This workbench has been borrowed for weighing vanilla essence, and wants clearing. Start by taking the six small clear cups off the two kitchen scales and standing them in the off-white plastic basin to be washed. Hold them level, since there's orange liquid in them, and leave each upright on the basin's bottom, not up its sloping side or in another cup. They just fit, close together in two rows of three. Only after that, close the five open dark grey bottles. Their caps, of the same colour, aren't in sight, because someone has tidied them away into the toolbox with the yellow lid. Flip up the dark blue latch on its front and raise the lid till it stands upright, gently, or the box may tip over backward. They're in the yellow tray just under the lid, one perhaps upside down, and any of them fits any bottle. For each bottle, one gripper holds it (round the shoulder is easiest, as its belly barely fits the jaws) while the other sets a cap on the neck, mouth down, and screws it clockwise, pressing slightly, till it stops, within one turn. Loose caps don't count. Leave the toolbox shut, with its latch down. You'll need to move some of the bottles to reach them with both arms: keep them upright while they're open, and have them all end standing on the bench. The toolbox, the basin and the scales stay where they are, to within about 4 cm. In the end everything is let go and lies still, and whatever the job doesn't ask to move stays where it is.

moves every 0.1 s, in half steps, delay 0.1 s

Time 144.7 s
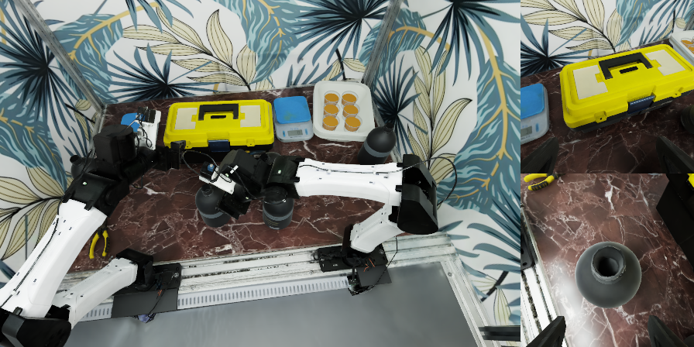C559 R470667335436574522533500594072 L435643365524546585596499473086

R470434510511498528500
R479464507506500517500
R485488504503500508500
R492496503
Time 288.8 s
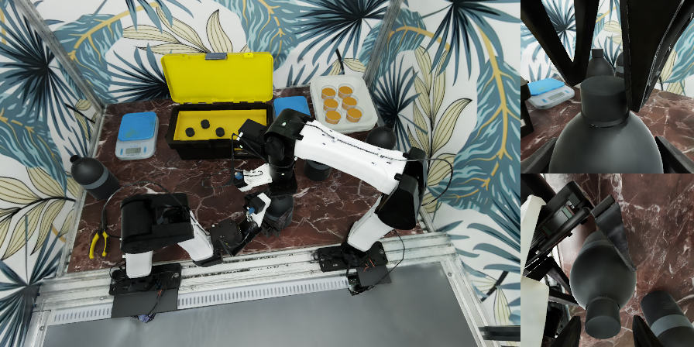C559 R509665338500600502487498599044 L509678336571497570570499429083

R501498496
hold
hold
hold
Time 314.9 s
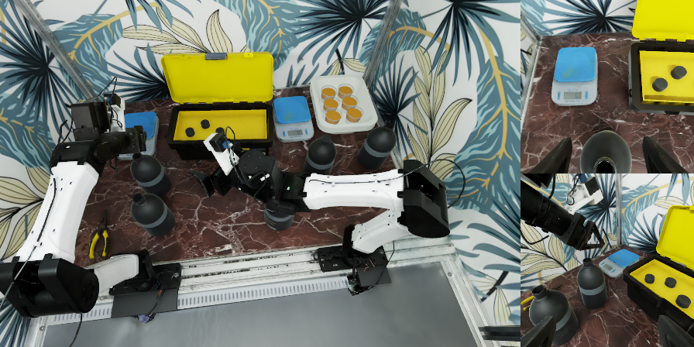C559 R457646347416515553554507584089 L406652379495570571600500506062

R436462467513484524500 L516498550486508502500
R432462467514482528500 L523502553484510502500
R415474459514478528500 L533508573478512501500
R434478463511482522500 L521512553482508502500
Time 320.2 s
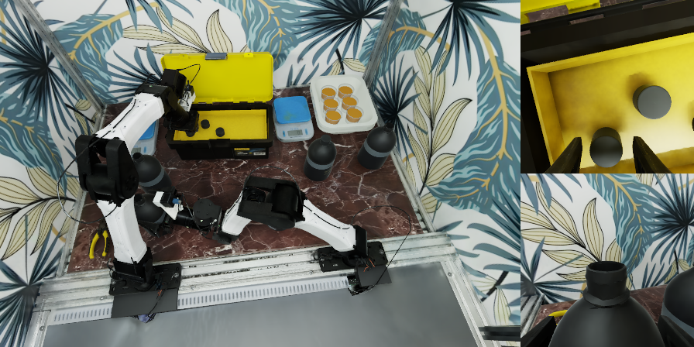C559 R412679333404480519519501598089 L434682407507593537599500483044

R498510500 L501522496
R500510500 L501518496
R500510500 L500510498
R500510500
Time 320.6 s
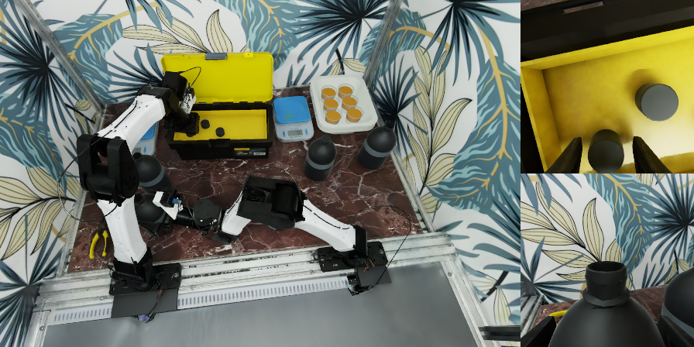C559 R412679333404480519519501598089 L434685407506593536599500483044

R500510500
R500510500
R500510500
R500510500
R500508500
R500508500498500498495 L500500498500502500495
R500508500498500498495 L500500498500502500495
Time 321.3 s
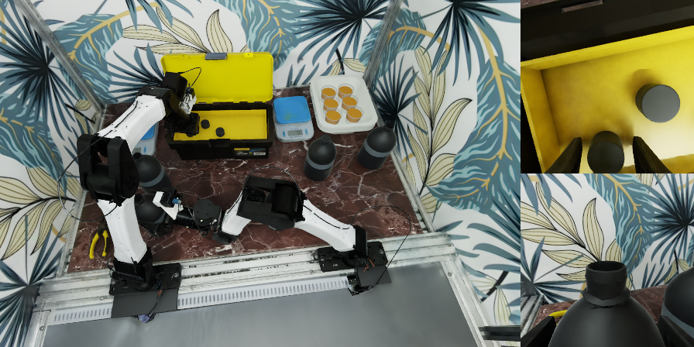C559 R412679333404480519519501598089 L434685407507593536599500483043

R500508498498500498492 L500498498500500500492
R500508498498500498492 L502496500502500500492
R500508498498500498495 L500496502502500500492
R500508498498500498506 L500496502502500500492
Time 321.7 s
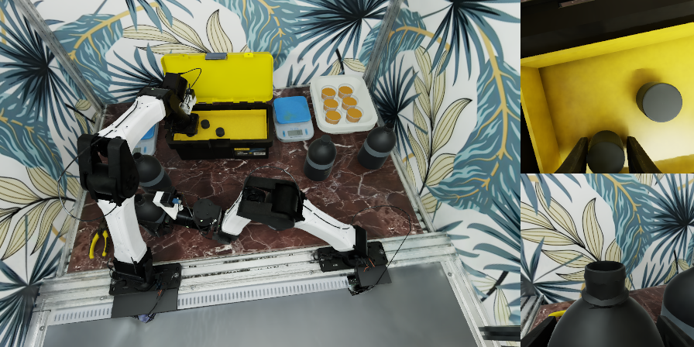C559 R412679333404480519519501598087 L434685406506593535599500483032

R500508498 L500494502502500500492
R500508498 L500496500500500500492
R500508498 L500496500500500500495
R500508498 L500496500500500500495
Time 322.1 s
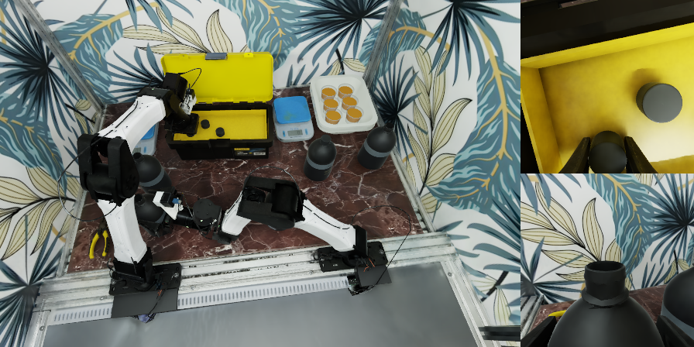C559 R412679333404480519519501598087 L434685406506593536599500483029

R500508498 L500496500500500500506
R500508498 L500496500
R500508498 L500466500
R500508500 L500436498
R500508500 L500418500
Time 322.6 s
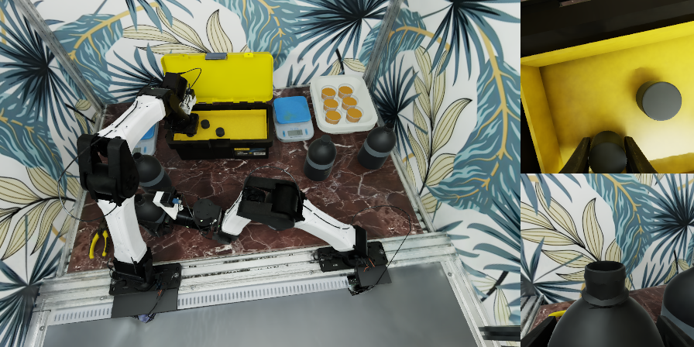C559 R412679333404480519519501598087 L434684406506593535599500483029

R500506498 L498414486500496500500
R500506500 L494422465496494499500
R500506498 L490424450494490501500
R500506498 L489412446496488501500
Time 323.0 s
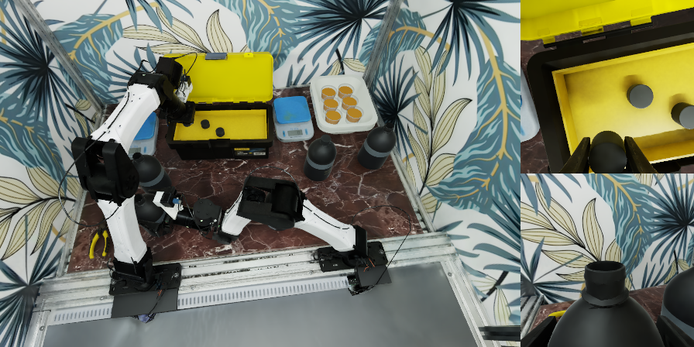C559 R412679333404479519519501598087 L434671406506593535599499484029

R500506498 L489392446500486500500
R498506498 L489384444502486500500
R498506498 L484394433502484500500
R500506498 L482406425500484500500
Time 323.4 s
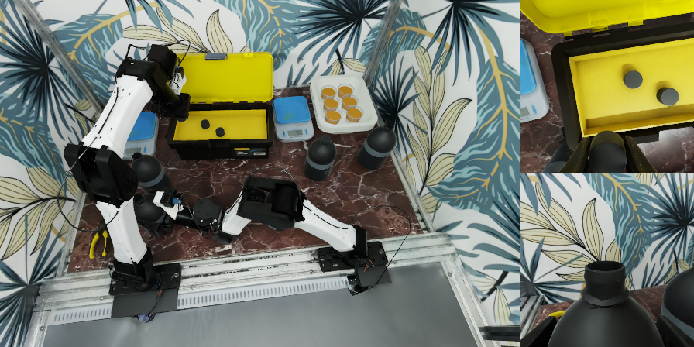C559 R412679333404479519519501598087 L433657400505593537599499489029

R500506498 L480416419498484502500
R500506498 L477426414498484502500
R500506498 L474438406500482502500
R500506500 L473450400500482500500
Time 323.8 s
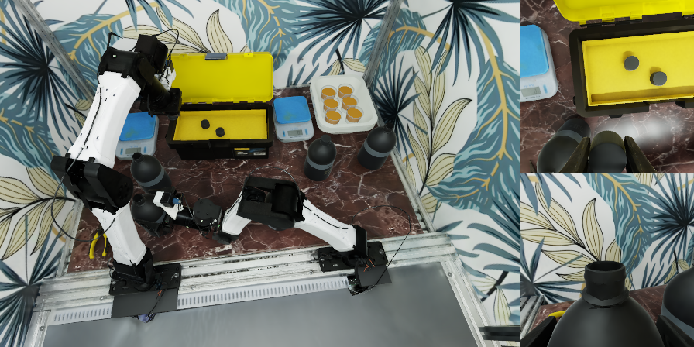C559 R412679333404479519519501598087 L431647391503593537600499495029

R500506498 L469470397498482500500
R500506500 L471488401498484502500
R500506500 L470502403498484502500
R500506500 L472510408500484502500
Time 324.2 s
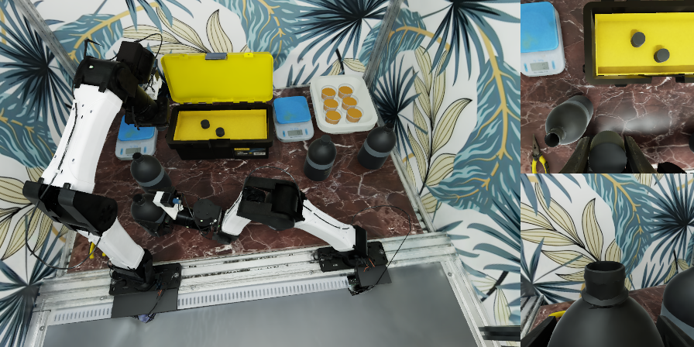C559 R412679333404479519519501598087 L427643375500593536600499502029

R500506500 L473510412502484500500
R500504500 L475508416506484501500
L476512420506484501500
L476518422506484501500
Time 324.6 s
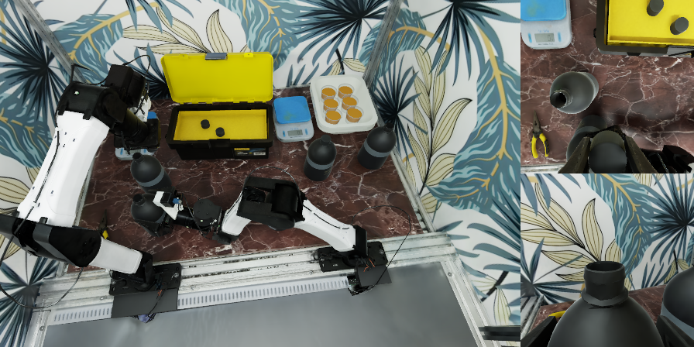C559 R412679333404479519519501598087 L423646360498594534600499508029

L476522422504484501500
L476524424504484501500
L476524422504484501500
L477524426504486503500
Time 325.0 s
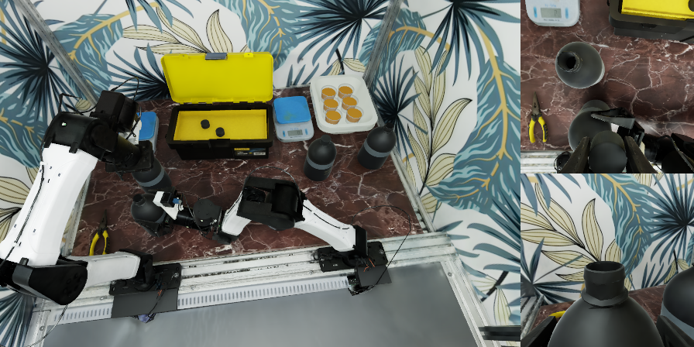C559 R412679333404479519519501598087 L419650345496594535599499515029

L481516447504488503500
L482516455502488502500
L483518459497488504500
L483520457497490504500
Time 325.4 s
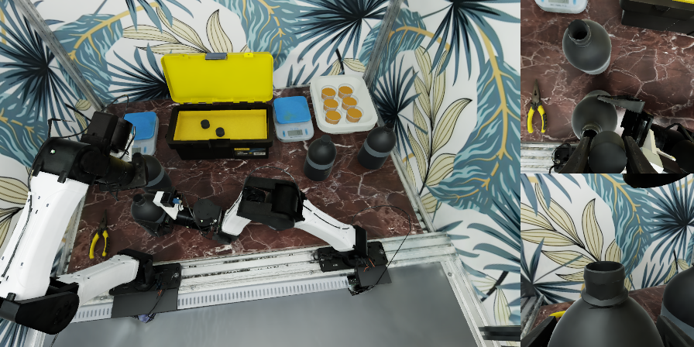C559 R412679333404479519519501598087 L417652337495593537598498519029

L485516462497492504500
L484514466497492504500
L486512472497492504500
L487512474497494504500
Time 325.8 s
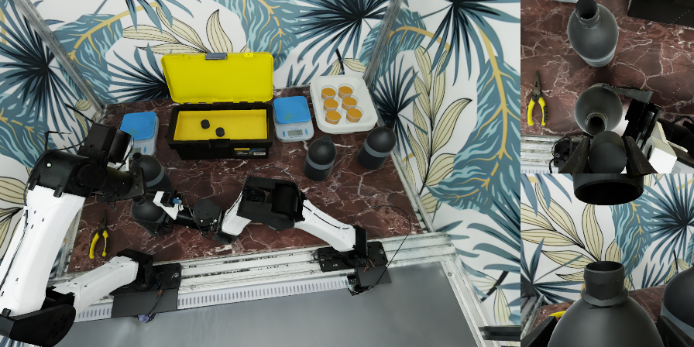C559 R412679333404479519519501598087 L416654332494593537598498521029

L489512474497494504500
L489512474497494504500
L487512476497494504500
L488510482497494504500
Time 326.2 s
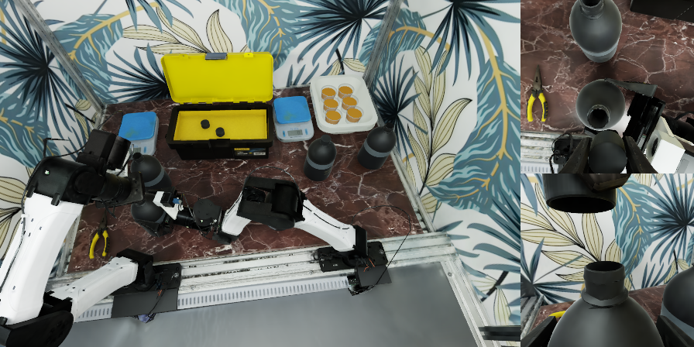C559 R412679333404479519519501598087 L416655329494593536598498522029

L490508487497494504500
L491506491497496504500
L491506493497496504500
L491506493
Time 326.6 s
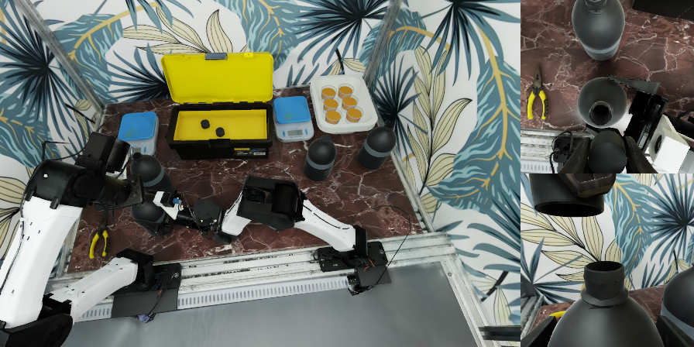C559 R412679333404479519519501598087 L416655329494593536597498523029

L491506493
L493504493
L495502495
hold
hold
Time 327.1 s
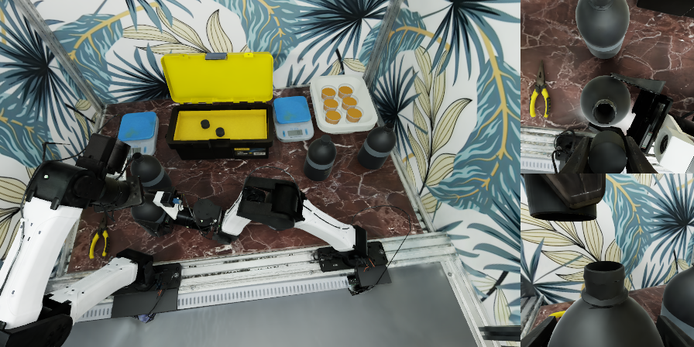C559 R412679333404479519519501598087 L415656328492593536597499524029

hold
hold
L494512517500498500500
L488520531
R500502500 L487522535500496500500
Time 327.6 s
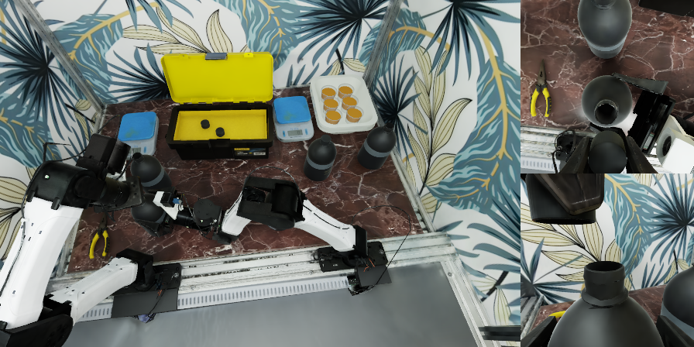C559 R412679333404479519519501598087 L413657328490593534596501527029

L496522534
L504524529504506497500
L507522523505506495500
L508518519505506495500
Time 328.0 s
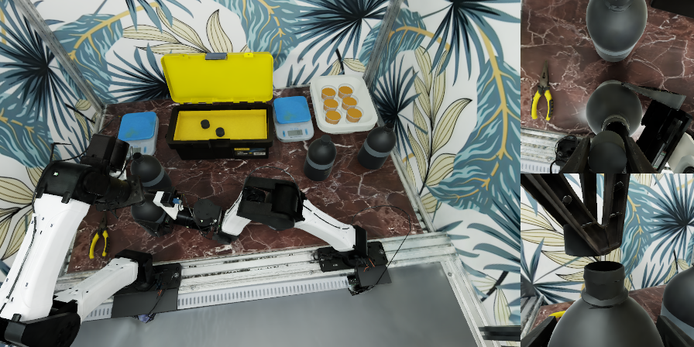C559 R412679333404479519519501598087 L411662331488594533596502528029

L508514517505504495500
L507518509503504496500
L503518504
L500516502500518502500
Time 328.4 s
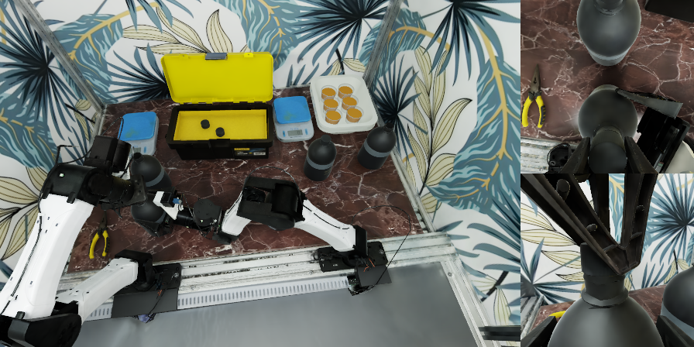C559 R412679333404479519519501598087 L412664333491593536596498528029

L499508504500532502500
L500510502497546504500
L500510502497552504500
L502510500497558506500
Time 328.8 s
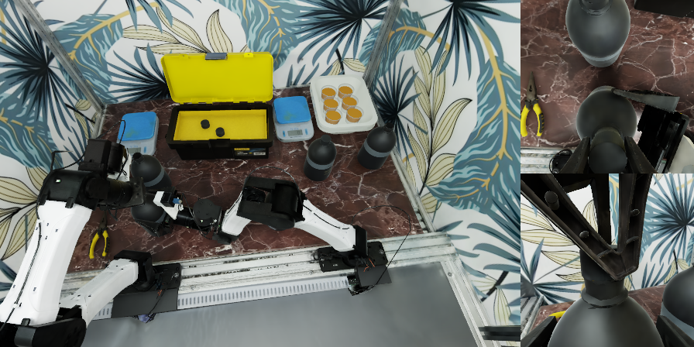C559 R412679333404479519519501598087 L413664333498592538599497513029

L502510500497560506500
L502512500497560508500
L502512498497560506500
L500510498497560506500
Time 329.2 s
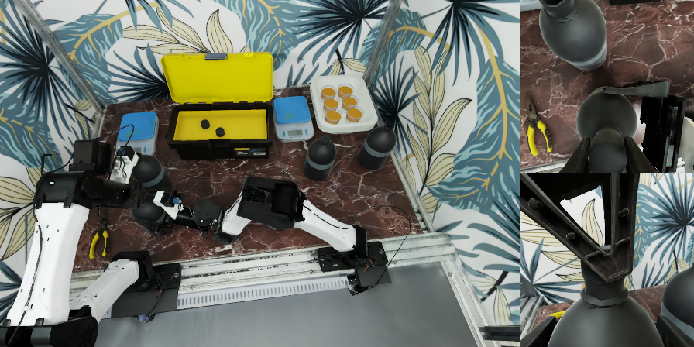C559 R412679333404479519519501598086 L413664333506592539600498491029

L500510498497560506500
L502508498497560506500
L500506498497560506500
L500506498497560506500
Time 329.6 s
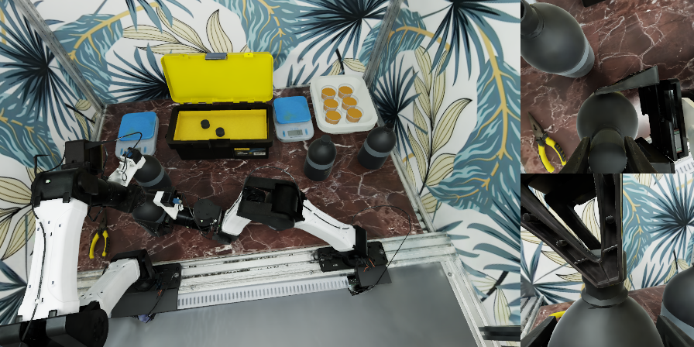C559 R412679333404479519519501598086 L414665333516592536593499462029

L500504500497560504500
L500502500499560504500
L500502500499560504500
L500502500501544504500
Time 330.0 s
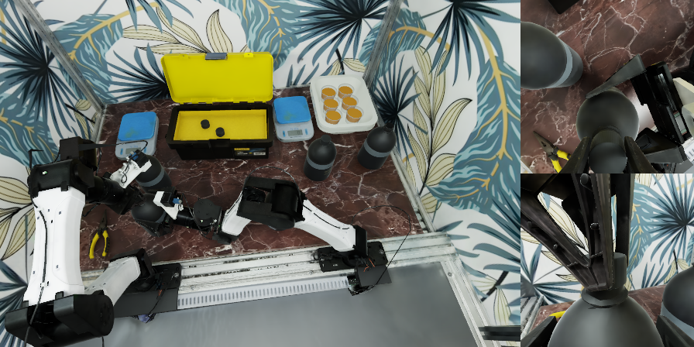C559 R412679333404479519519501598086 L415666333523592531582499442029

L498500500501530504500
L498500502502516502500
L498500502500510502500
L498500502498506502500
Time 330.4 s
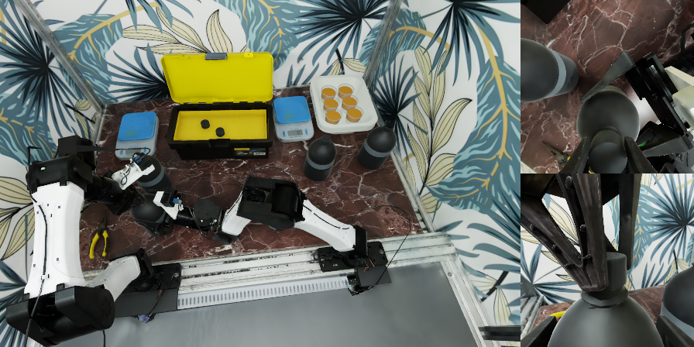C559 R412679333404479519519501598086 L415666332525592529573502431029

hold
hold
hold
hold
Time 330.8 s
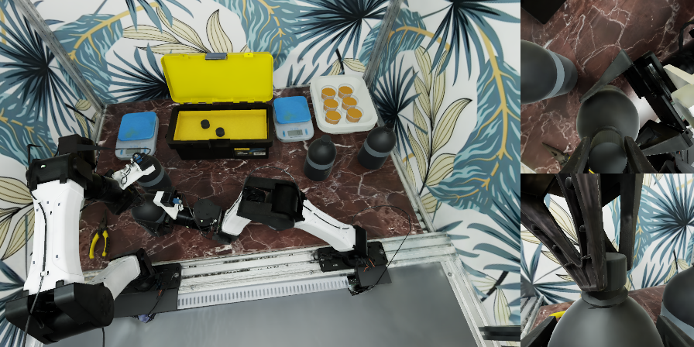C559 R412679333404479519519501598086 L415666332526593527571501430029

hold
hold
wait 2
L498500502502500500516
L498500502502500500516
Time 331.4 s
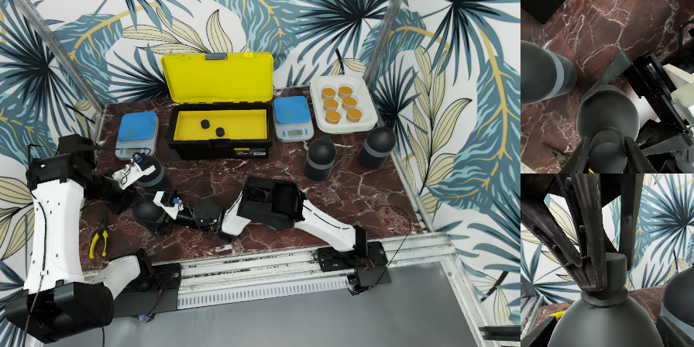C559 R412679333404479519519501598086 L414666332524593526571501430034

L500500502502500498510
L508498503
L510496501505500495500
L510496501503500494500
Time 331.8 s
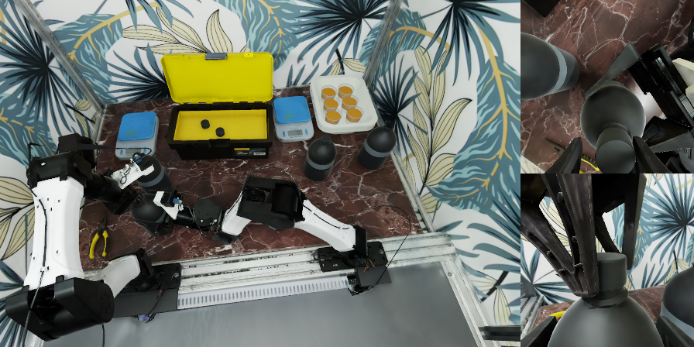C559 R412679333404479519519501598086 L413667333523594526571502430044

L510496499
L508498499
L506498497489492505500
L503498496478484515500
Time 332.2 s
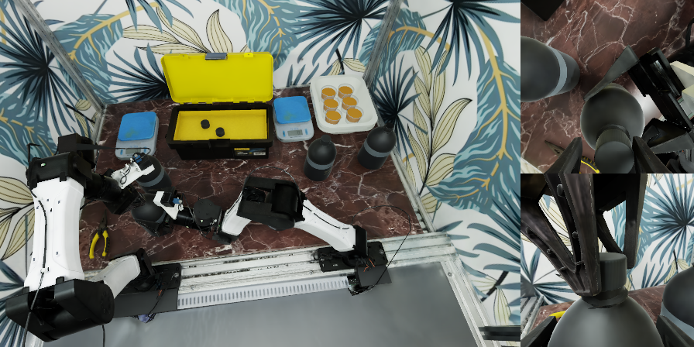C559 R412679333404479519519501598086 L414666333524593526572501430044

L499496496469476524500
L486494496464468532500
L477494493463462536500
L474494486461460537500
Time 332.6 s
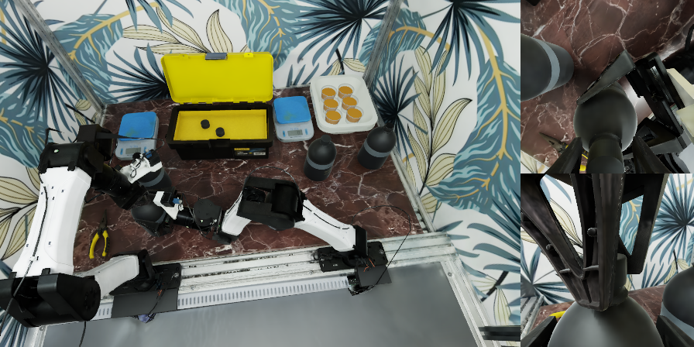C559 R412679333404479519519501598086 L417666333516598515575498434044

L474494486468424528500
L476494487478392517500
L479494487488364513500
L483492490493352509500
